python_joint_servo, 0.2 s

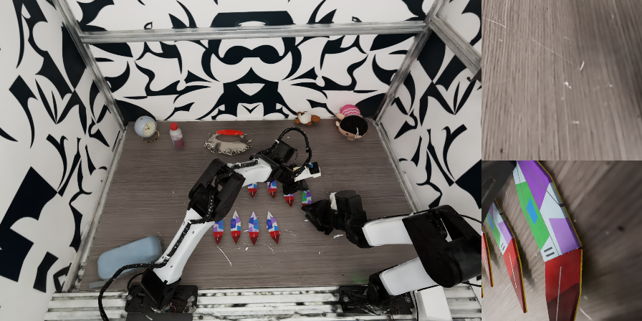R joints 19 86 16 25 -20 72, 272 -148 24, 53 56 -64, -46 -45 -77, 34. L joints -41 142 105 -14 36 37, 374 -154 17, -2 -75 -66, -100 2 1, 2. Camera -148 70 882, 60 1 -80, 1 -100 -1
right.servo_j([0.334, 1.494, 0.276, 0.442, -0.355, 1.261])
right.gripper.move(0.034)
left.servo_j([-0.709, 2.485, 1.828, -0.247, 0.630, 0.645])
left.gripper.move(0.002)

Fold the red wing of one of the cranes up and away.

right.servo_j([0.372, 1.492, 0.272, 0.491, -0.264, 1.353])
left.servo_j([-0.709, 2.485, 1.793, -0.219, 0.627, 0.647])
